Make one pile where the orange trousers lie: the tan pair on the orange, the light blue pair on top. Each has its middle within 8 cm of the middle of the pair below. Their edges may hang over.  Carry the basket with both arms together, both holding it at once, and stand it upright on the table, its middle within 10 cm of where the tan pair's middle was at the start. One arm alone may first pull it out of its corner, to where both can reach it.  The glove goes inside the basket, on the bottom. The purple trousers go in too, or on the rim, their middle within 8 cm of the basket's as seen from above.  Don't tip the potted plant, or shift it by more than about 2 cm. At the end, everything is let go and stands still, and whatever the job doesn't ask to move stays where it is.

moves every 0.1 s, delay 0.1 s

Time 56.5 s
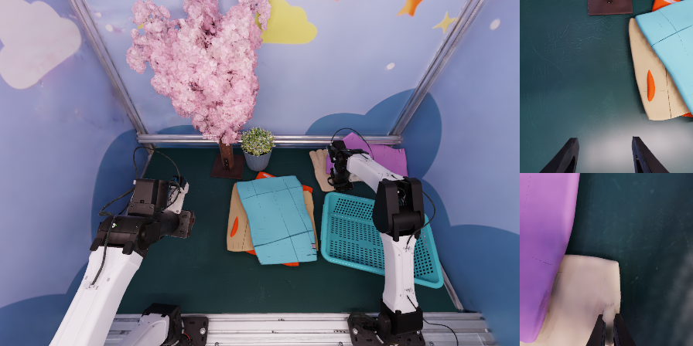C550 R592683385530592524510522403010 L451643323509583554599500484051

R505373508523488498492
R507377504524484499492
R509380501526481501492
R512382502528480502492
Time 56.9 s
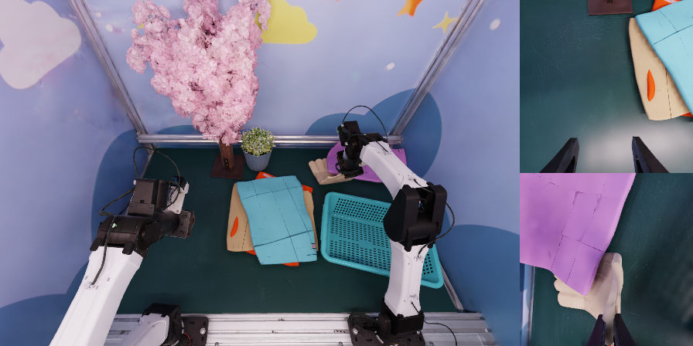C550 R592660386525589538519534408010 L451643323509583554599500484051

R515383502529479502492
R513384503530479502492
R510382504531477502492
R508375504534477503492
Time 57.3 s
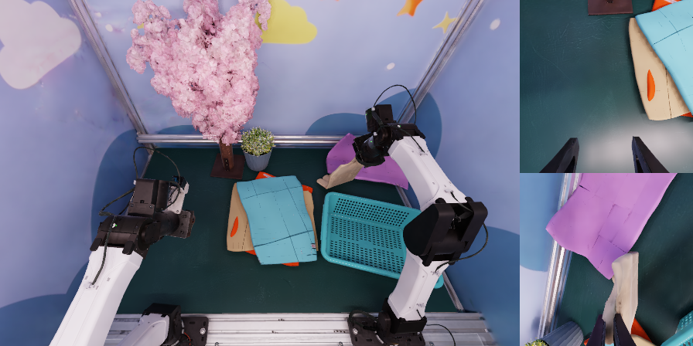C550 R596639385512584554532548418010 L451643323509583554599500484051

R504376493535477502492
R500382480535476502492
R489398462527473500492
R482411452521471498492
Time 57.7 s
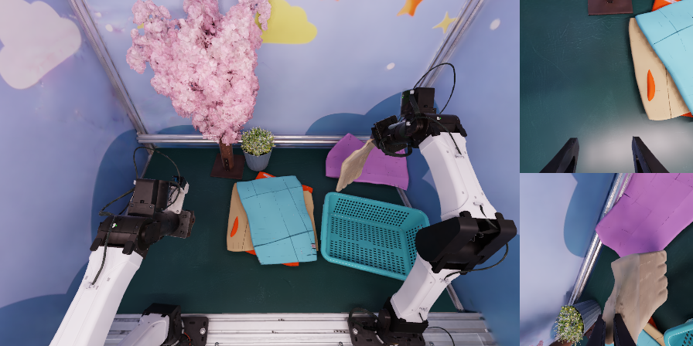C550 R600618385495572569541565436010 L451643323509583554599500484051

R474433438515470496492
R470447427512469495492
R468455418510469495492
R469458416510470495492
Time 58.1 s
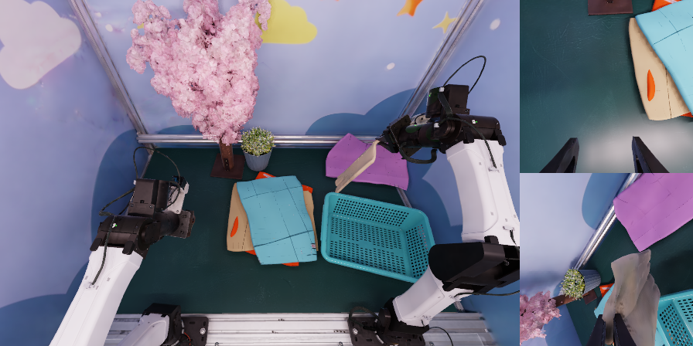C550 R593608366473570566557567452010 L451643323509583554599500484051

R470465418510470495492
R471474420509470495492
R475486431508473494492
R477496440507476493492
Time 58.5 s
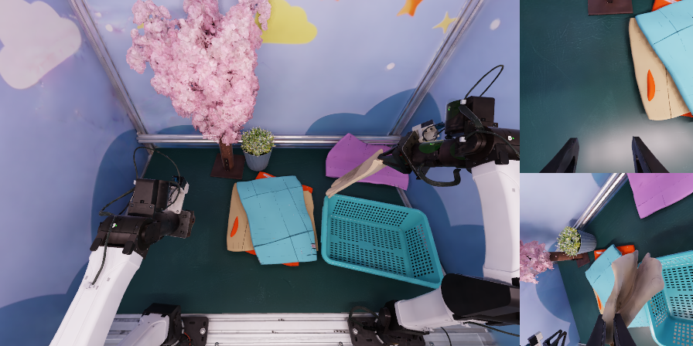C550 R585606345458572555569565467010 L451643323509583554599500484051

R483513457506483490492
R488526469505489488492
R495532482506493485492
R505530495510496484492
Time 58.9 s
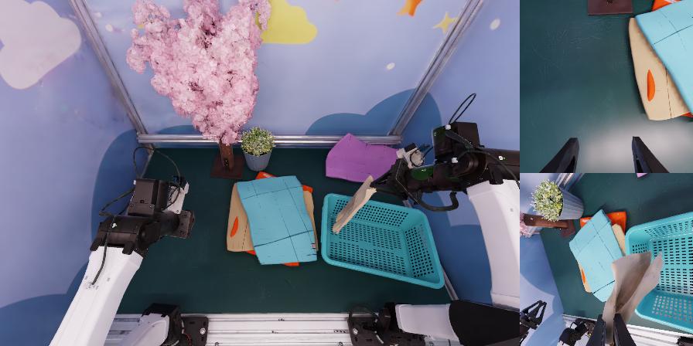C550 R581619333455580540575558469010 L451643323509583554599500484051

R523519501514498483492
R537512502516498484492
R550508496514498483492
R560513493511498481492
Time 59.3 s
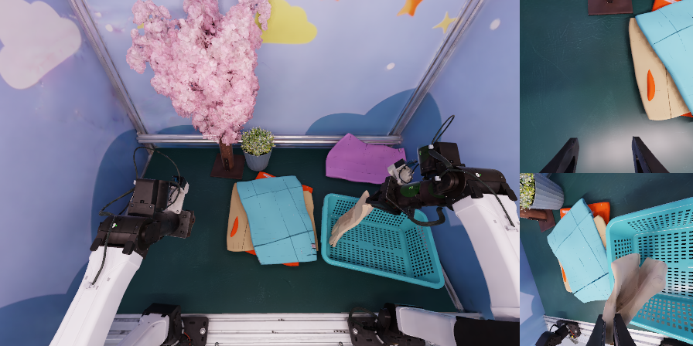C550 R585632330462584538581550470010 L451643323509583554599500484051

R558510493511496482492
R555507492511494482492
R551510492510493481492
R549513493509492479492
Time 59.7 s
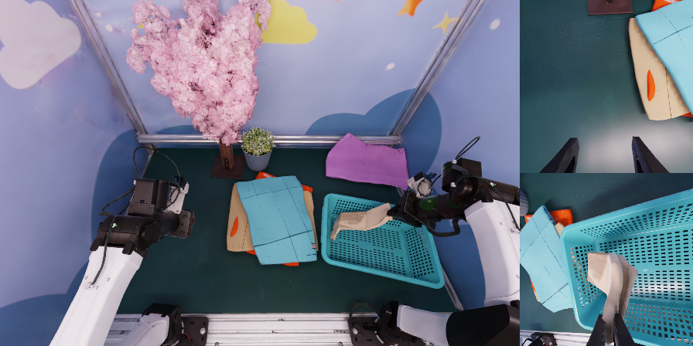C550 R603641326472589537585541466010 L451643323509583554599500484051

R547518495508492477492
R547520497507492475492
R545522499507493474492
R543523501507494473492
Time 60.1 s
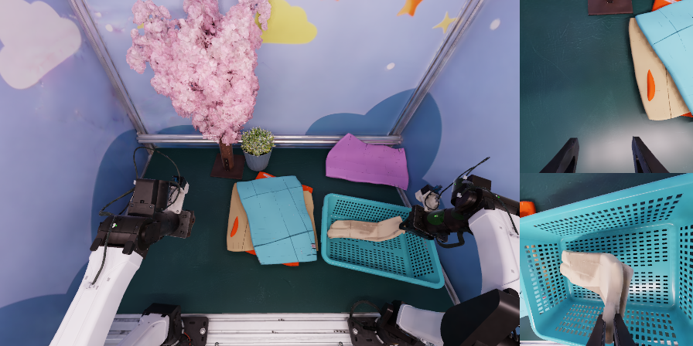C550 R615653321482593532591528469010 L451643323509583554599500484051

R539523504507495472492
R537520507508496472492
R535517510509496471492
R534515512510497471492
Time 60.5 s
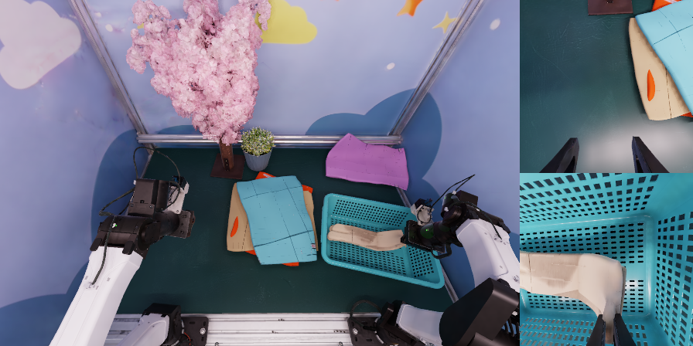C550 R622668317495597526595512472010 L451643323509583554599500484051

R532512514510497471492
R530508517510497473492
R527498520511498476492
R525490521512499480492
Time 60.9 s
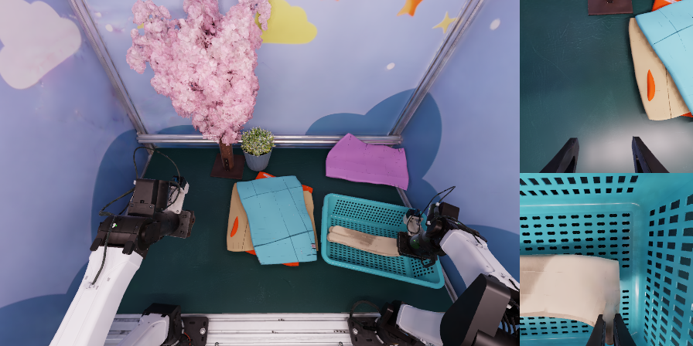C550 R626680315510597522597496475010 L451643323509583554599500484051

R522484520512499484492
R519481518511499487492
R515480517510499489492
R513480515510499490492
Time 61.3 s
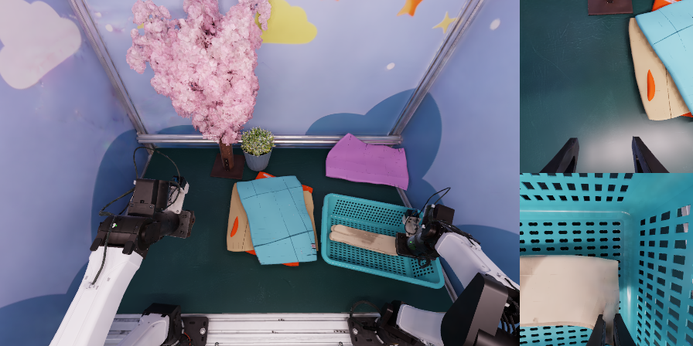C550 R628682316517595524596489475010 L451643323509583554599500484051

R512481514509499491492
R512481514509500492492
R510482512509500493492
R507484510507500494492
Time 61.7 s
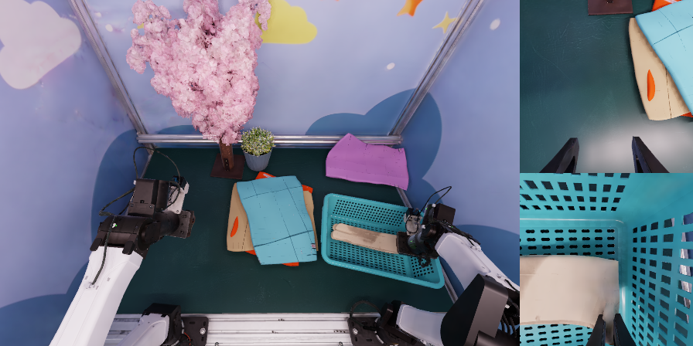C550 R630681318521594527596486475010 L451643323509583554599500484051

R505489507505500496492
R502495504
R501498502
hold
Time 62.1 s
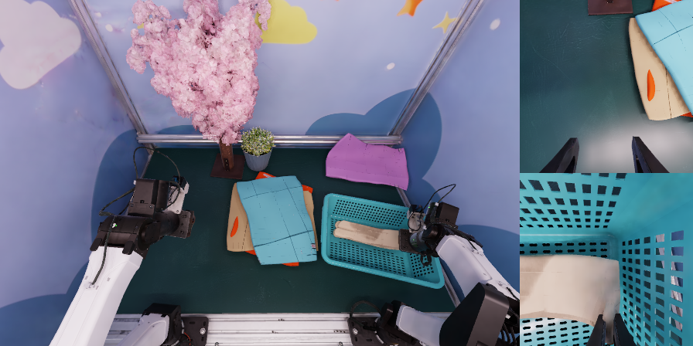C550 R631678319525591532595483475010 L451643323509583554599500484051

hold
hold
R500499501500500501522
R500499501500500501522
R500499501500500501517
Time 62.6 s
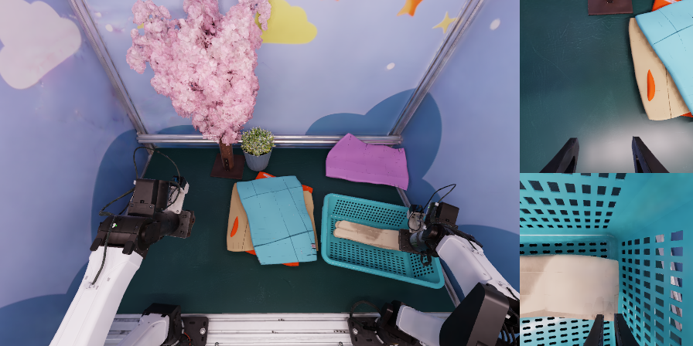C550 R631677320525591533595483475029 L451643323509583554599500484051

hold
R499502498
R499502498
R498494499
R497486499
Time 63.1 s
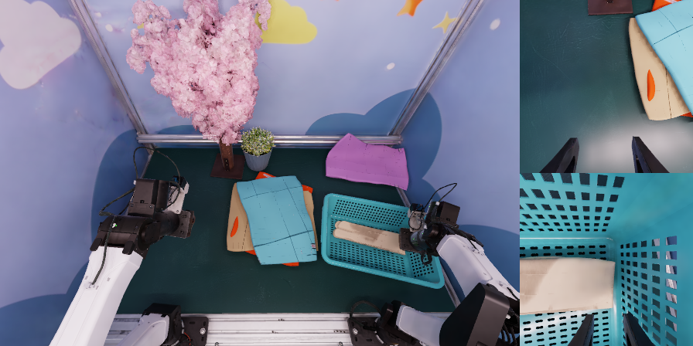C550 R632677320525591533595483474030 L451643323509583554599500484051

R496468501
R494455500
R491443501
R488438500
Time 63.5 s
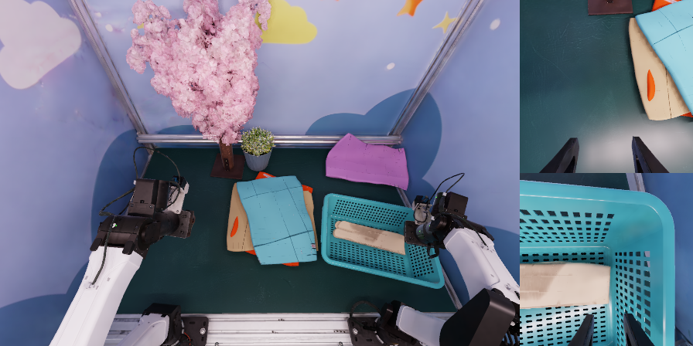C550 R632663324526590536595482476030 L451643323509583554599500484051

R487452503496498501505
R488468507493494500505
R490491514490487497505
R492500521490481494500
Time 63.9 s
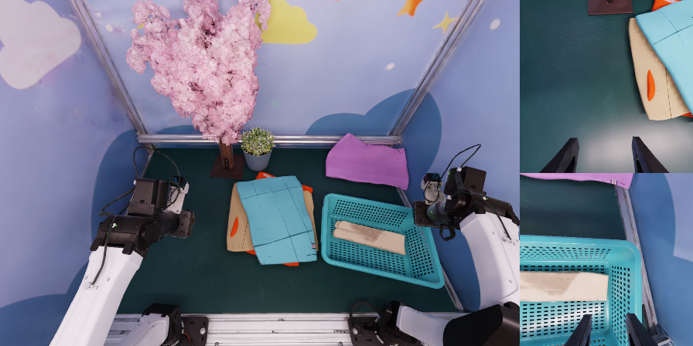C550 R629646330525589538596481482035 L451643323509583554599500484051

R494504534492474490500
R496503545494470488500
R497503555495467487500
R498502560497465486500
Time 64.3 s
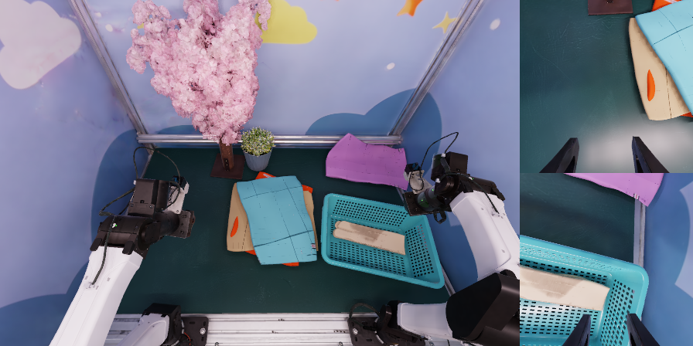C550 R627648340522590537596474506036 L451643323509583554599500484051

R498501561498464485500
R497501561499463485500
R496501562499463485506
R496502562498463486506
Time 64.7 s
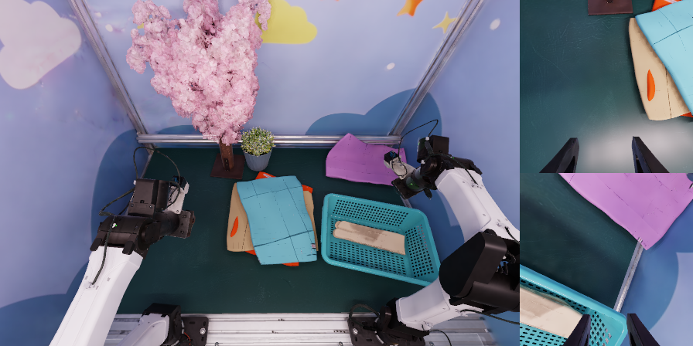C550 R626649362520589542582461542038 L451643323509583554599500484051

R494503562498462486505
R492504561497462487500
R491508557497462487500
R490511553496462488500
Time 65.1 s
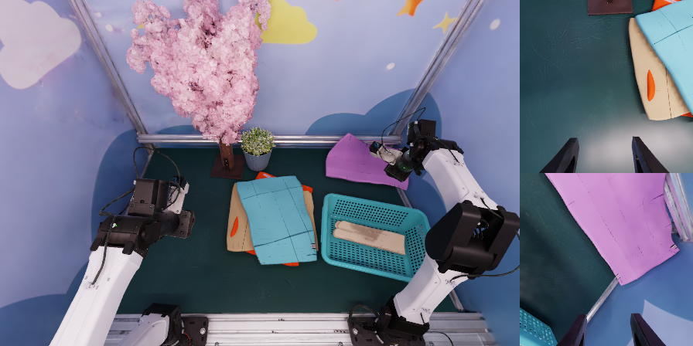C550 R626648380518586547560452565043 L451643323509583554599500484051

R490518539494465489500
R490522529493467490500
R490534519492476494500
R490544516492484497500
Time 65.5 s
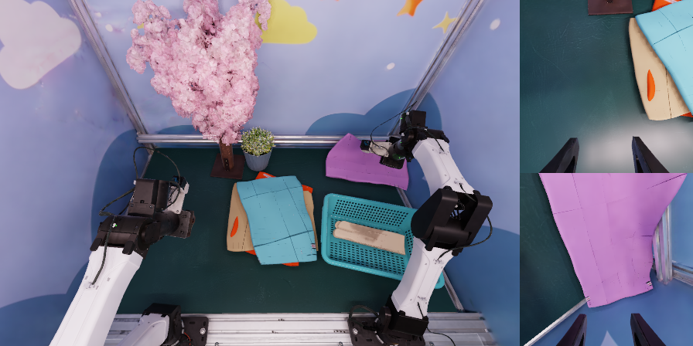C550 R625651394514585550530448580043 L451643323509583554599500484051

R491556508493490500500
R492563504494494501500
R494559500496496501500
R496554500497497501500
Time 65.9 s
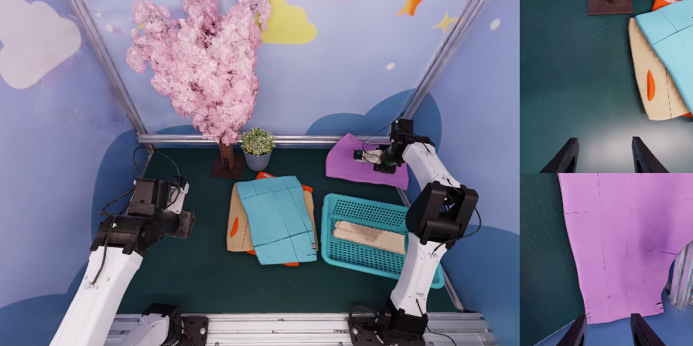C550 R624665396511589545522454586043 L451643323509583554599500484051

R496541502
R496531502
R496522502
R495517501
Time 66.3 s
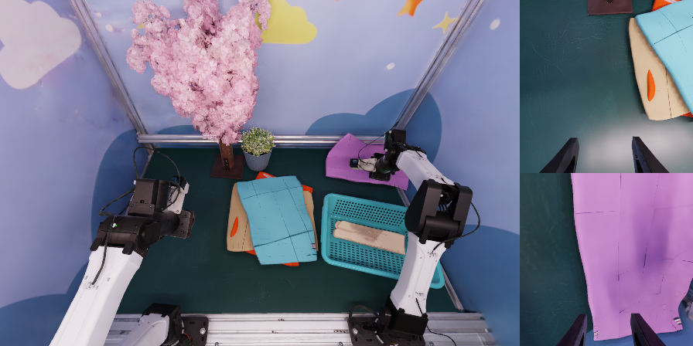C550 R624674396511589544521454587043 L451643323509583554599500484051

R495516499
R495517497497499502500
R495517496497499502500
R495517496496499502500
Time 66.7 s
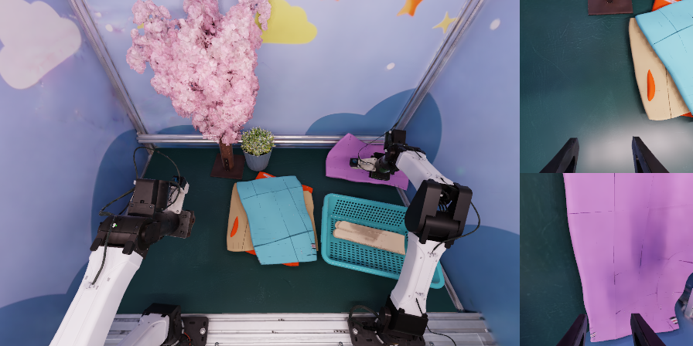C550 R624674397511588546520453586043 L451643323509583554599500484051

R495516496496499502500
R495512497497499502500
R497505497
R499500498
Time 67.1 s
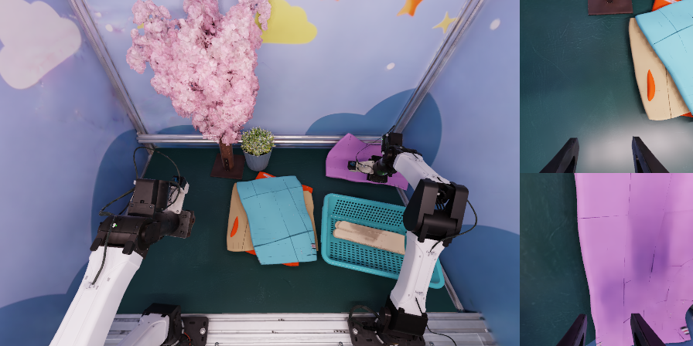C550 R623679396510590543520456587043 L451643323509583554599500484051

R500498499
R501498500
R501498500
R501498499
R501498499
R501498500
R500498500
R500498500
R500498500
R501507502
R501516504
R501516504
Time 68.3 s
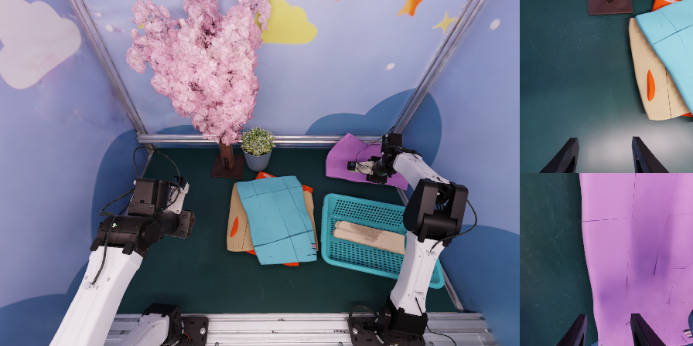C550 R622679396509590543520456588043 L451643323509583554599500484051

R501523504
R501525504
R501525505
R501520505
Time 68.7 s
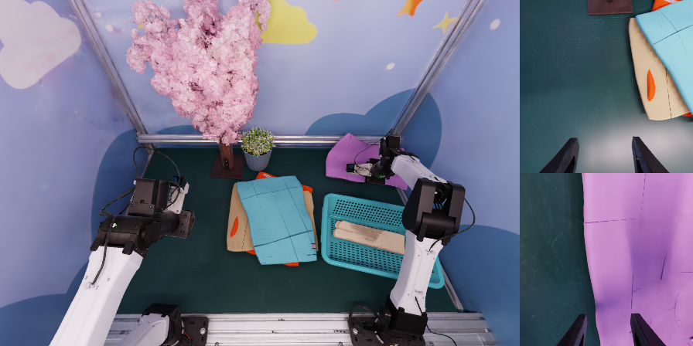C550 R622684396509590542520457588043 L451643323509583554599500484051

R501517505
R501515504
R501516503
R501518502
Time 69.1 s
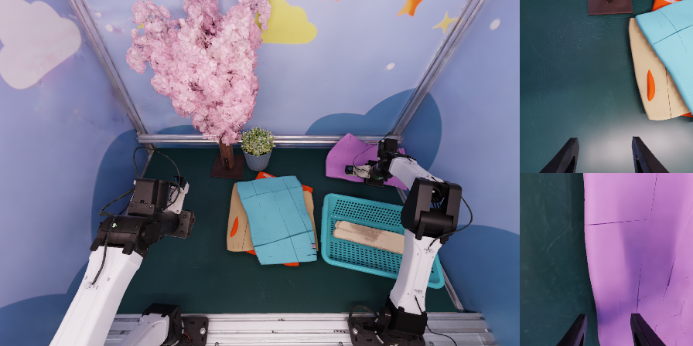C550 R623686397509590543520456588043 L451643323509583554599500484051

R501519502
R500518502
R500514502501500499460
R500511502501500499460
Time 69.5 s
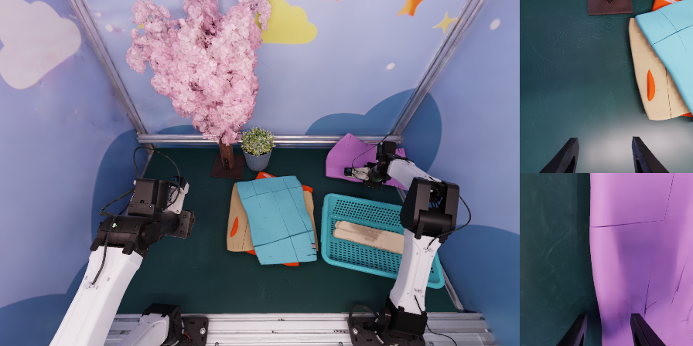C550 R623689398509589544520455587024 L451643323509583554599500484051

R500511499499500500477
R502507501500501499490
R502507501500501499490
R502507501500501499490
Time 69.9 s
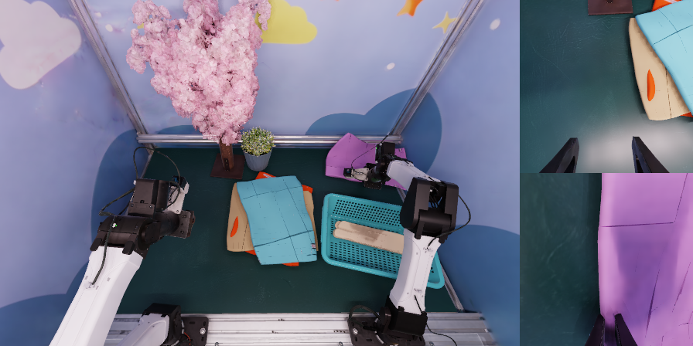C550 R622690397508590543520456588011 L451643323509583554599500484051

R502507501
R502507501
R502507500
R502506500
R502506499
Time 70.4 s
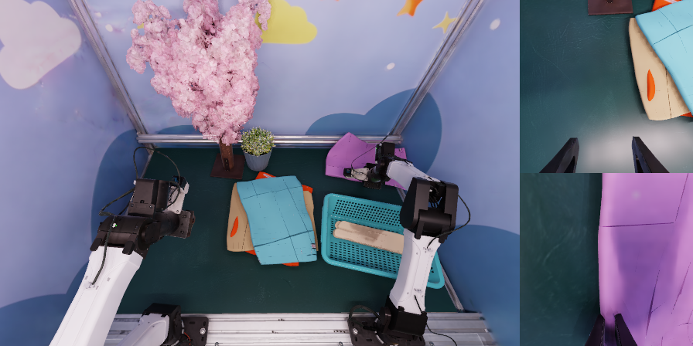C550 R622690398509589544520455587011 L451643323509583554599500484051

R501506499
R501506498
R501505498
R501505497
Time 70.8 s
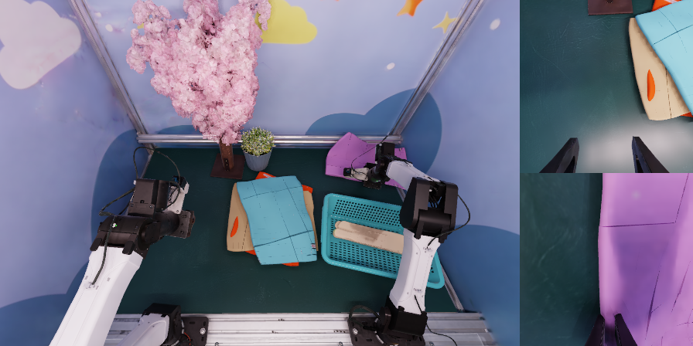C550 R622691398509589545520454587011 L451643323509583554599500484051

R501505497
R501505497
R500505497
R500505497
R500505497
R500497495
R498489493499500500491
R496472487501500499491
R493456482
R490433476503500499491
R487412475505500499491
R486393478510500499491
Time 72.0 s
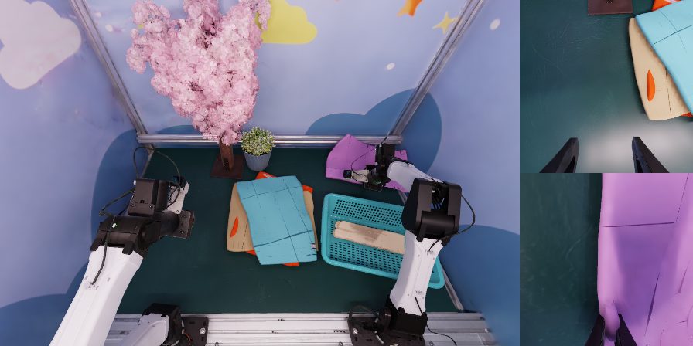C550 R621688393511590542520457588011 L451643323509583554599500484051

R485383481513500499491
R484383480513499500491
R484386479513499500491
R485384479514499499491
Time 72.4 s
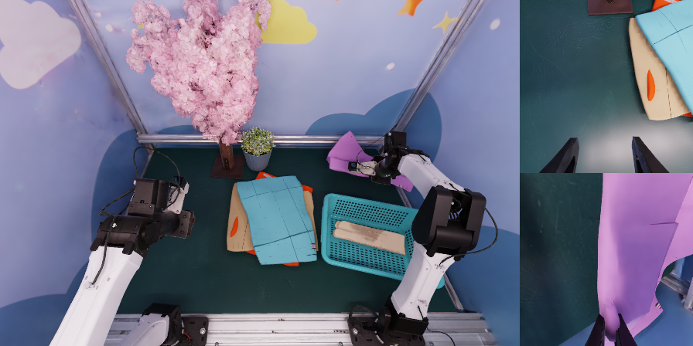C550 R618666387512589545519454586011 L451643323509583554599500484051

R485380479515500499491
R484376476516500499491
R484375473516500499491
R484382462516500499491
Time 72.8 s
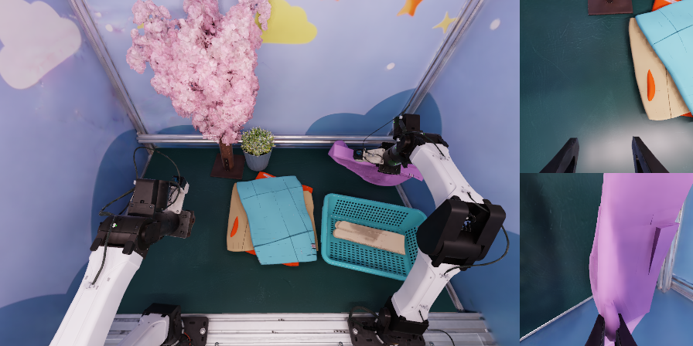C550 R614644383512586549519449584011 L451643323509583554599500484051

R483388453516500499491
R482403439513500499491
R480414430510500500491
R480433420507500501491
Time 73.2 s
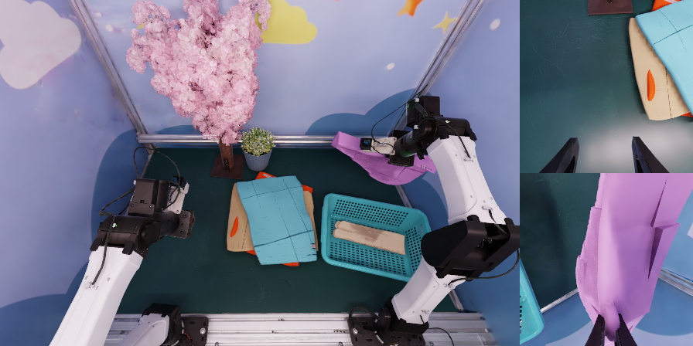C550 R610625373513584552518446582011 L451643323509583554599500484051

R480447414505500501491
R481460409503500502491
R481470408502500502491
R482481415502501502491
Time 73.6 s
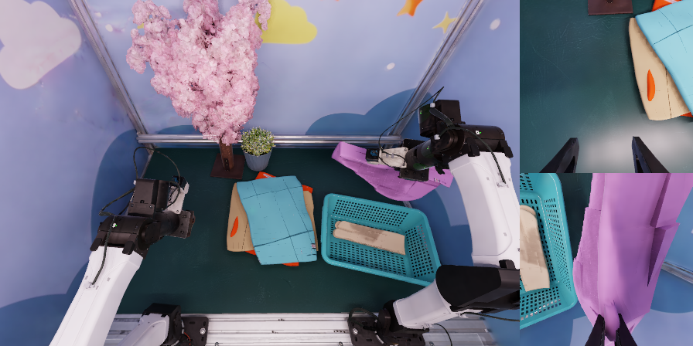C550 R604617350512587549518450585011 L451643323509583554599500484051

R483490420502501502491
R487504432502501502491
R490513442502501503491
R493523454502502503491
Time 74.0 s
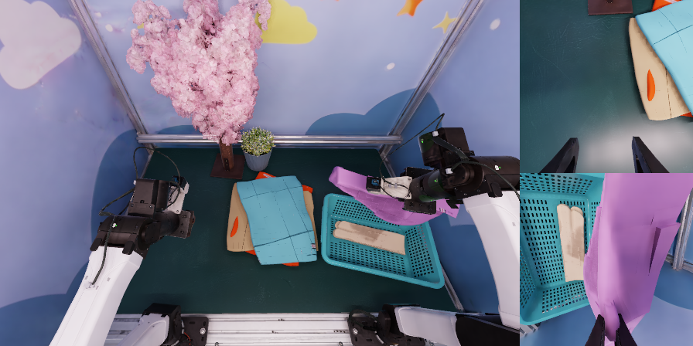C550 R598624326511591540519459589011 L451643323509583554599500484051

R493526464503502503491
R493528472505501503491
R493528477507501503491
R494528482508501503491
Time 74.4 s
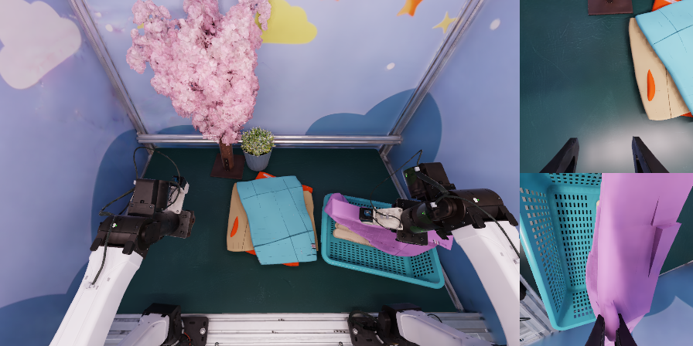C550 R596639315510595530520469593011 L451643323509583554599500484051

R494528485508501503491
R495530487506501503491
R495533487503501504491
R494540484499501505491
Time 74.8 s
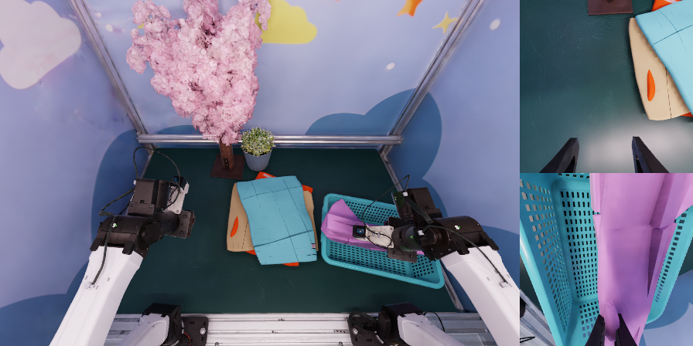C550 R596651312511592538521461590011 L451643323509583554599500484051

R492549476492500505491
R491550473489499506492
R490529488499499507492
R490517492501499507492
